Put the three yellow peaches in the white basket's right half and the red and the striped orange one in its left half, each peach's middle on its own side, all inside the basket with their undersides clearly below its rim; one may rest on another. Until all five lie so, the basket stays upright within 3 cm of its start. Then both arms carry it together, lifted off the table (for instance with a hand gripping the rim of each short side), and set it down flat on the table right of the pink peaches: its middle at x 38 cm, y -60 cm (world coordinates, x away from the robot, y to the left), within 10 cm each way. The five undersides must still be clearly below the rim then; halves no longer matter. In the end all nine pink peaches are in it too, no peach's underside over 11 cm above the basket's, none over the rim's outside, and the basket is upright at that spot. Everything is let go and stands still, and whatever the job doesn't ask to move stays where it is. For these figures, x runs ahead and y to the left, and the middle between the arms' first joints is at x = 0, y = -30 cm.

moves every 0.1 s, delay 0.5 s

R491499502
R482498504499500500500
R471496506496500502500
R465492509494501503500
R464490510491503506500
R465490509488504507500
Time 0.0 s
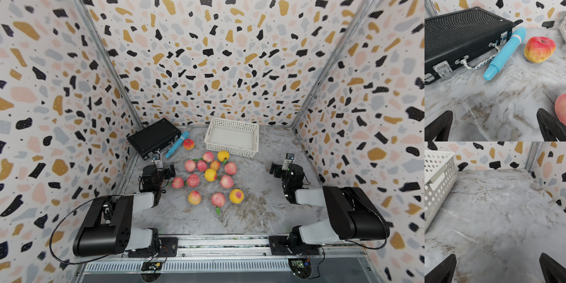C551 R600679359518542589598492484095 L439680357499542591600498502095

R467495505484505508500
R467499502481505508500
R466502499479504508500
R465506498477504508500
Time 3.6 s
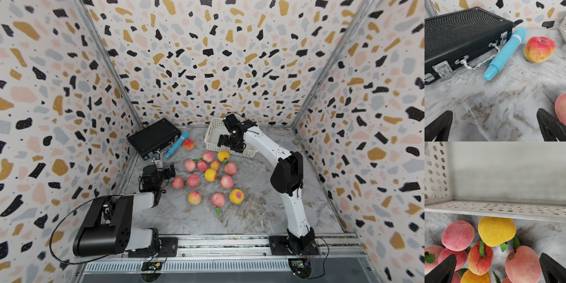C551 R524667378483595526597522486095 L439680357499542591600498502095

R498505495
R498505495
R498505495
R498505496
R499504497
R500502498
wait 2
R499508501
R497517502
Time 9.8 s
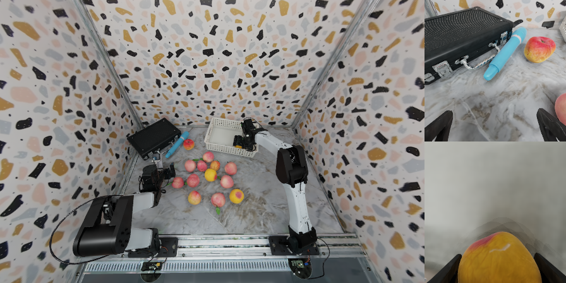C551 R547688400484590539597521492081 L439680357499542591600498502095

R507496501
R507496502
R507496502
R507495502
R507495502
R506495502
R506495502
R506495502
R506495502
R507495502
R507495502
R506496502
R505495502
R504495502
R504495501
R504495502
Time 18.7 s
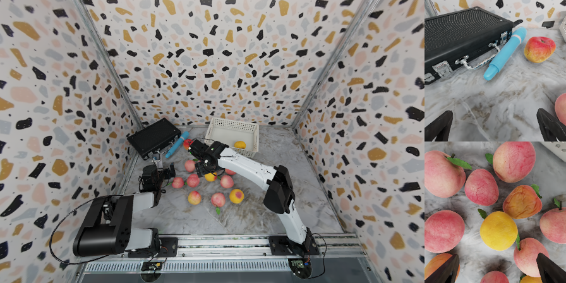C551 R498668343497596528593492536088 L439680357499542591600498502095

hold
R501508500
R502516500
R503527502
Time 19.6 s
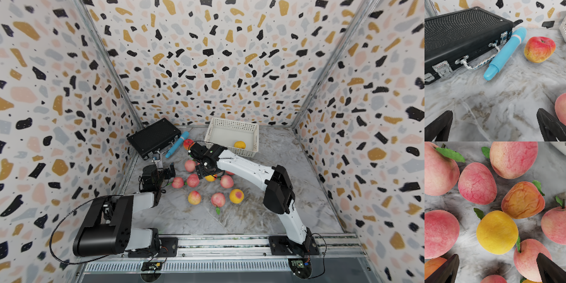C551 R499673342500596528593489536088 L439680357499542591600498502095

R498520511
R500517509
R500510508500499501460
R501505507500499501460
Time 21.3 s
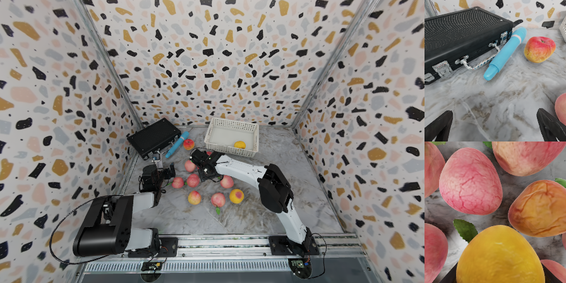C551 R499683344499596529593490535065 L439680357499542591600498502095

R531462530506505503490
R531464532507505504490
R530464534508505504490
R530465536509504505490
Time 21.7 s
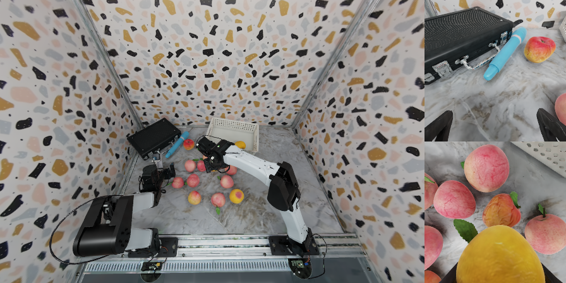C551 R506672350499595530595491530065 L439680357499542591600498502095

R529465539510504505490
R528469540510504506490
R526470541511504506490
R524474542511504506490
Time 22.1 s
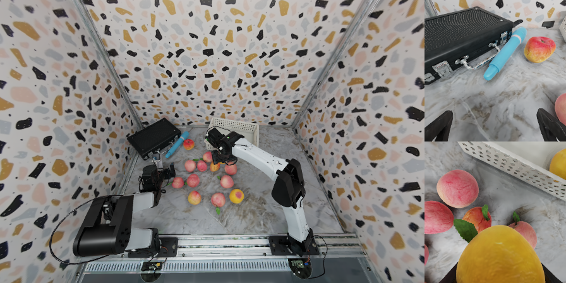C551 R515667358501595532597491523065 L439680357499542591600498502095

R523477543511504506490
R522482545511505505490
R521489546510505505490
R521498546508505504490
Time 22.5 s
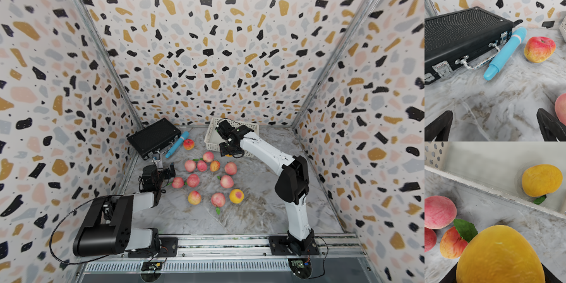C551 R526663369503593536599492514065 L439680357499542591600498502095

R521504546507504503490
R520506545508504503490
R519506545508504504490
R518506545509504504490
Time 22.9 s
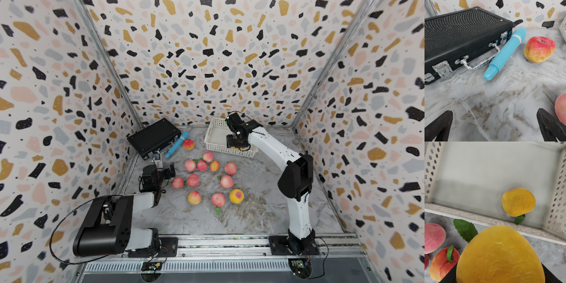C551 R535659381502590543600495506065 L439680357499542591600498502095

R517507546510504505490
R516512544509504505490
R515514543509504504490
R512517542508503504490
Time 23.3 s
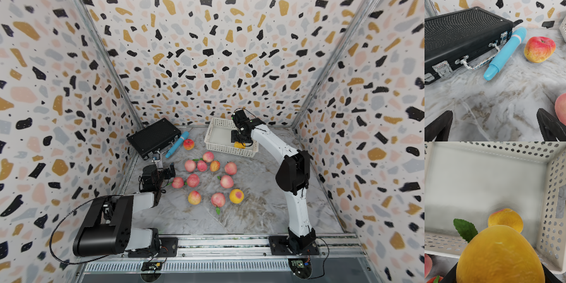C551 R542664392504588547600496499065 L439680357499542591600498502095

R510520540508502504490
R508522536507501504490
R507522531506500503490
R504513525506499503490
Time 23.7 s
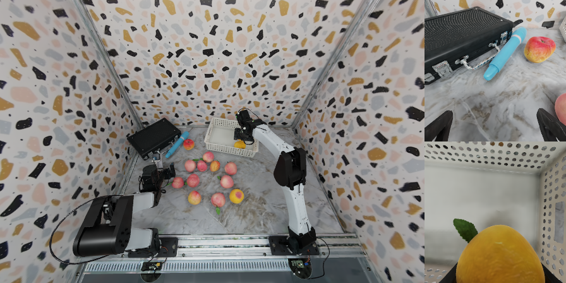C551 R548671403505586550600499492065 L439680357499542591600498502095

R501510520506498503490
R500506518506497503490
R500508516505497503490
R502510512503497502490
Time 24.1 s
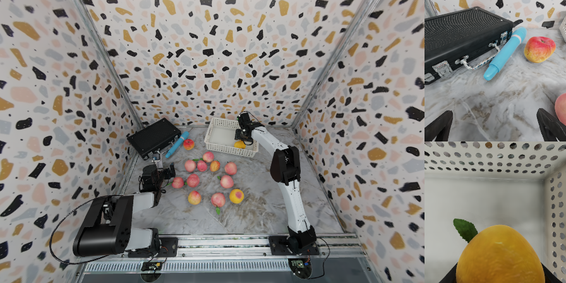C551 R552682411507585552599500487065 L439680357499542591600498502095

R502514508501498502490
R503513507
R502511507
R502508507501498502516
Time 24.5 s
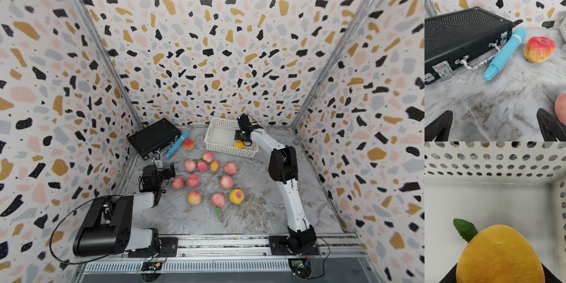C551 R552686415506584554599501487065 L439680357499542591600498502095

R502505506501498502516
R502506505501498502513
R503505505
R503505504
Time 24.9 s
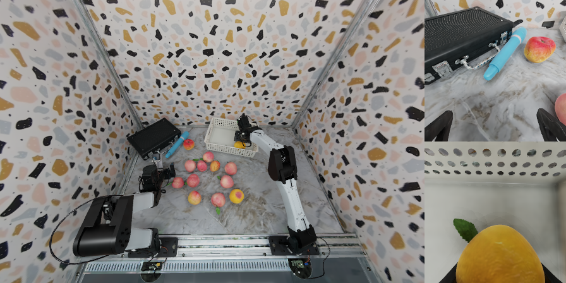C551 R552689416506583555599501487065 L439680357499542591600498502095

R503504504
R503499502
R503494500
R503494500
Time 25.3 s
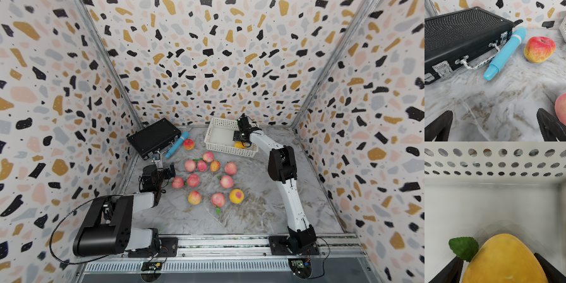C551 R552690416506582556599502487079 L439680357499542591600498502095

R503494500
R503494500
R503494500
R503494500
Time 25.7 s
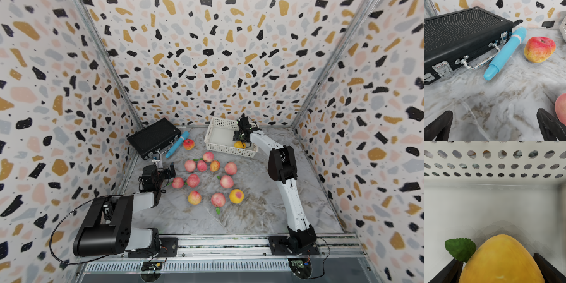C551 R552690417506582557599502487079 L439680357499542591600498502095

R503494500
R503494500
R502494500
R500494500
R499493500
R498493500
R498493501
R499493502
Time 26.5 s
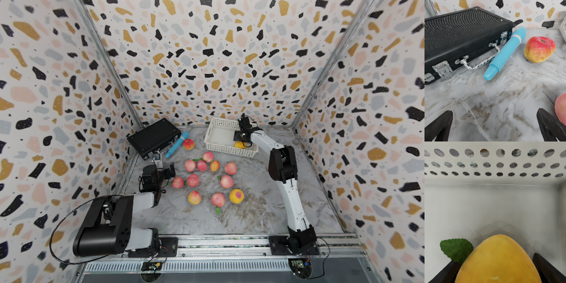C551 R553690417504583556599503488079 L439680357499542591600498502095

R499493502
R498493502
R499493502
R499493502
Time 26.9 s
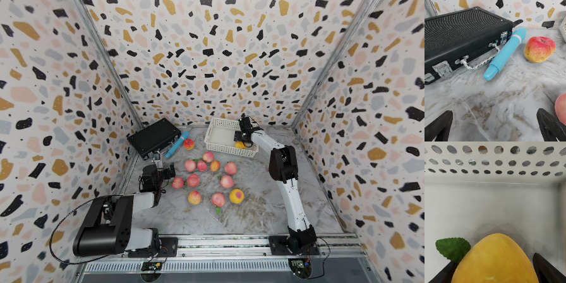C551 R553690416504583555599503489079 L439680357499542591600498502095

R499493502
R498493502
R499493502
R499493503
R499493503
R498493503
R498493503
R498493503
R498475501
R498457499
R496437492502497500500
R493421488504494501500
R488426479503488501500
R485439474502484500500
R480461469499479499500
R475481464496476498500
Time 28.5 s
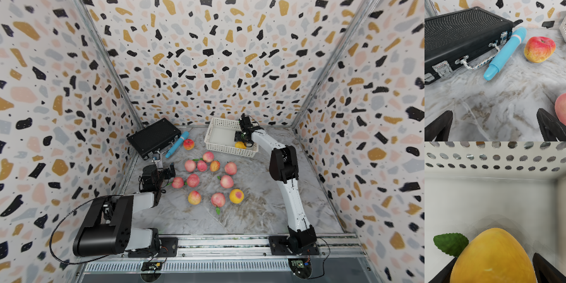C551 R554689415504585553599502489079 L439680357499542591600498502095

R468493462495474498500
R464495462496473499500
R462493464498473500505
R461491465499473501505
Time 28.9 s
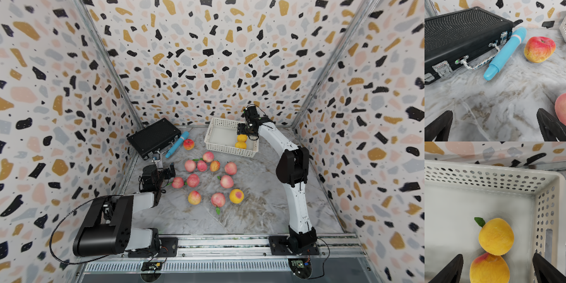C551 R553665409498583556600503499079 L439680357499542591600498502095

R461492466499473501500
R461495467499473501500
R461499466499473501500
R461501465498473500500
